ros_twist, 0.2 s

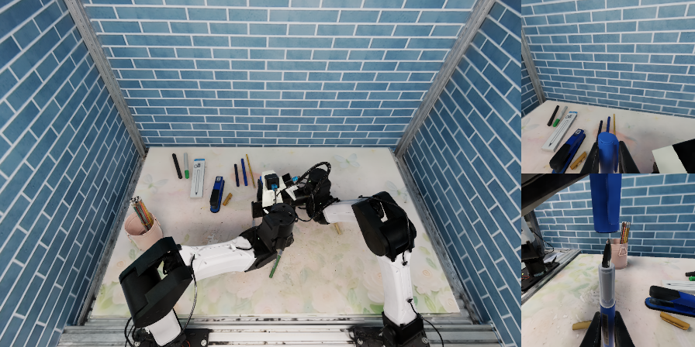R 361 47 159, -20 98 0, 98 20 -2, 10. L 355 52 273, 97 23 -1, 23 -97 -1, 16. Camera -120 73 888, 64 -2 -77, -1 -100 1

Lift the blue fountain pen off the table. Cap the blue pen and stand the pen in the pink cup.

right_twist: {linear: {x: 0.000, y: 0.000, z: 0.000}, angular: {x: 0.00, y: 0.00, z: 0.00}}
right_gripper: {position: 0.000}
left_twist: {linear: {x: -0.001, y: 0.000, z: -0.020}, angular: {x: 0.01, y: 0.00, z: 0.00}}
left_gripper: {position: 0.000}
